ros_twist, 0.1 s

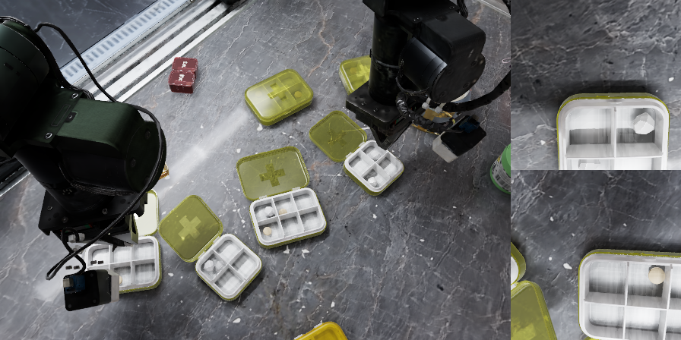R 263 -202 88, 24 -3 -97, -62 -78 -13, 12. L 408 128 63, 24 -6 -97, -11 -99 3, 7. Camera 484 -221 569, -31 34 -89, 74 67 0

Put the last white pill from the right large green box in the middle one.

right_twist: {linear: {x: 0.090, y: 0.115, z: 0.002}, angular: {x: 0.04, y: 0.10, z: 0.12}}
right_gripper: {position: 0.000}
left_twist: {linear: {x: 0.000, y: 0.000, z: 0.000}, angular: {x: 0.00, y: 0.00, z: 0.00}}
left_gripper: {position: 0.008}
